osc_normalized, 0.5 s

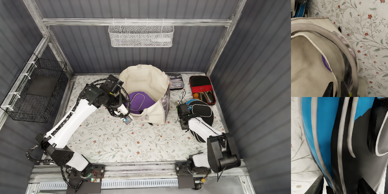R 260 -337 56, 34 -45 -82, 4 -87 49, 49. L 243 66 287, 21 -42 -88, -47 75 -47, 9. Camera -161 -16 970, 57 -3 -82, -3 -100 1

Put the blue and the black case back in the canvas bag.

[-0.003, -0.012, -0.038, -0.383, -0.075, 0.077, -0.01, 0.000, 0.000, 0.000, 0.000, 0.000, 0.000, 1.00]
